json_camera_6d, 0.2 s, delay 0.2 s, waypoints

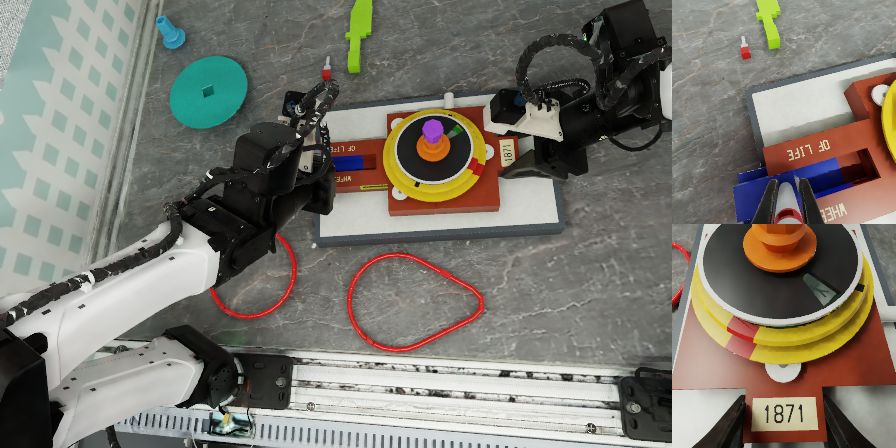R 238 -96 694, -56 24 79, 4 -95 32, 50. L -23 -88 720, 36 -44 83, 93 22 -28, 11. Camera 712, -20 -31 -93
{"right": {"position": [0.238, -0.096, 0.694], "rotation": [-0.829, -0.211, -0.518, 0.043, -0.947, 0.318], "gripper": 0.050}, "left": {"position": [-0.023, -0.088, 0.720], "rotation": [0.061, -0.871, -0.487, 0.933, 0.224, -0.283], "gripper": 0.011}}

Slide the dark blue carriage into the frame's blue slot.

{"right": {"position": [0.238, -0.096, 0.694], "rotation": [-0.830, -0.216, -0.514, 0.047, -0.946, 0.322], "gripper": 0.009}, "left": {"position": [-0.015, -0.091, 0.716], "rotation": [0.067, -0.870, -0.489, 0.936, 0.224, -0.270], "gripper": 0.009}}
